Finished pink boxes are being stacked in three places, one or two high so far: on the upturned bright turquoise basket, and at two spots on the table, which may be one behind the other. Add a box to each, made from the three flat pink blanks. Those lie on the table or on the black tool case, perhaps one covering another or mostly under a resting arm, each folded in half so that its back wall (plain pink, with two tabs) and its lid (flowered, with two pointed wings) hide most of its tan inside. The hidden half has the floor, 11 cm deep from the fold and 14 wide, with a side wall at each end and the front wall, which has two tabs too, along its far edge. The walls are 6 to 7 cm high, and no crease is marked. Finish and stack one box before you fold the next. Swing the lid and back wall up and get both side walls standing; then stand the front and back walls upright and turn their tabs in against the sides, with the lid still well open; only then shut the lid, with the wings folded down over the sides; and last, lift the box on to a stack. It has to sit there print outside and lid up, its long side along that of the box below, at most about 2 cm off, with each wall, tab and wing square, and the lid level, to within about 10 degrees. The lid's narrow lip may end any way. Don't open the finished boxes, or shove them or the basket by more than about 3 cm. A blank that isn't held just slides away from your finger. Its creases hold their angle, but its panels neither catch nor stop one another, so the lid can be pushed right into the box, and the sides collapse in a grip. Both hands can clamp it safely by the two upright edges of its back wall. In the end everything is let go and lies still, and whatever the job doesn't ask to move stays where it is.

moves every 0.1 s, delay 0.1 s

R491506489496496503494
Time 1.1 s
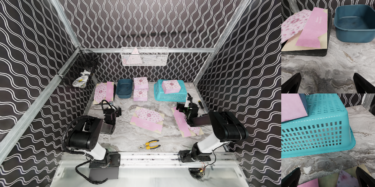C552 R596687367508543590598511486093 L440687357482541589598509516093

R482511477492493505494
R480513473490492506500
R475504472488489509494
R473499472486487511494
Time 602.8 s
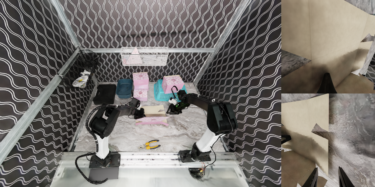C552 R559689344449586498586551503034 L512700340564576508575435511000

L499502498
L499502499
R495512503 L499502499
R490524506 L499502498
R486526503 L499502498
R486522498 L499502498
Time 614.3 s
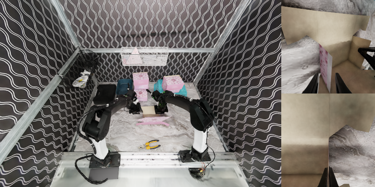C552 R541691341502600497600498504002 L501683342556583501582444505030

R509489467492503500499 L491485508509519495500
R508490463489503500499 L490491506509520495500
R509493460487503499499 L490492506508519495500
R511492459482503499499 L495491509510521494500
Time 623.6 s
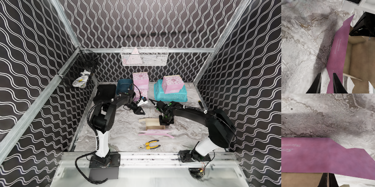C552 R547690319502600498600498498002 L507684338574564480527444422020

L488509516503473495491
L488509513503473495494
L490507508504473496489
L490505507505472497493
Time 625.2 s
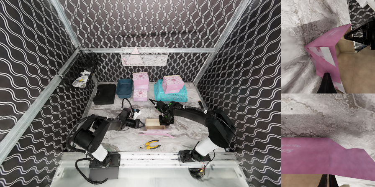C552 R547690319502600498600498498002 L509689316589546500544416468000

L509507506498494499500
L491508503496493500500
L474507500493491500500
L462505496491490499500
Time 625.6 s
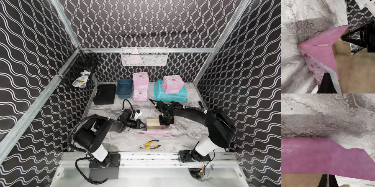C552 R547690319502600498600498498002 L510689314590544501543413476000

L471500499494493499500
R489498510 L472499498494496498500
R479496520 L469501498494498497500
R477495522 L470503498495498498500
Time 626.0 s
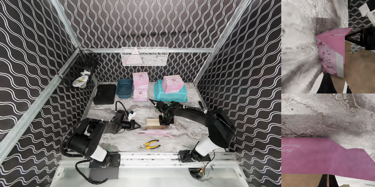C552 R546690320502600499600498498002 L499689314590543506543410488000

R475499523 L467503496495498498500
R477502520498499498499 L466502492494500497500
R481504516498499498499 L471500493495501498500
R478504519498498498499 L470499496496501498500
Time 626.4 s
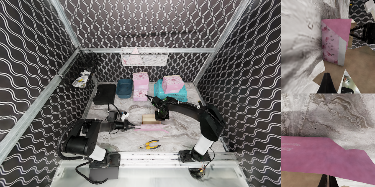C552 R538688329500600500600500498002 L487689315591541509541409498000

R476504520498498498499 L470500493496501499500
R469503526498498498499 L466502491494500499500
R467504528498498498499 L465503489493500499500
R476505519497498498499 L476502488494502499500
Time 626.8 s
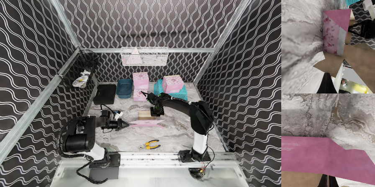C552 R529688337500600501600500498002 L476688316591540512540408502000

R482508513497498497499 L481502479496503499500
R487510508496498497499 L484503472497504499500
R490509505497498497499 L502505484497503500500
R493509502497498497499 L521507497497504500500
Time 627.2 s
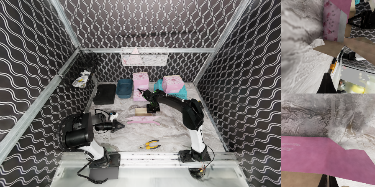C552 R523688344500600501600500499002 L469687314591539514538408505000

R497507498497498497499 L526507502497505501500
R498507498498498498499 L517504516
R498507498498499498499 L507502529
R498508498498499498499 L502502534499500499500
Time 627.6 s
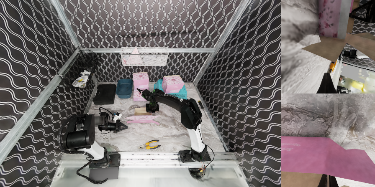C552 R522688344500600500600500499002 L475689313591540508539408504000

R498508498498499498499 L501502536499503498500
R498507499498499498499 L501504537498506498500
R499504499 L504505535497509499500
L511505531498511499500
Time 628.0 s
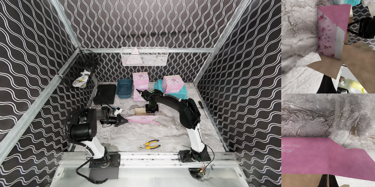C552 R522690344502600499600498500002 L475688326592539508539408503000

L517506527497512499500
L525507519496512499500
L530507515496511499500
L528507508496509500500
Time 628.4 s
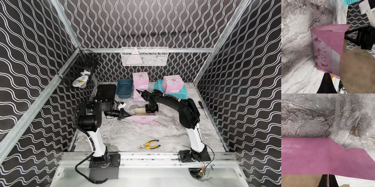C552 R522690344502600498600498500002 L480688336592539498538408497000

L522507504495506500500
L514508502495503500500
L509509501495501500500
L493505499496499500500
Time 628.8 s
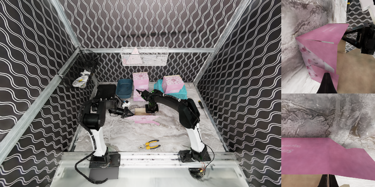C552 R522690344503600498600497500002 L487687337592538492538408495000

L481501497496499500500
L478499495497499500500
L482493499
L491490500498501499500
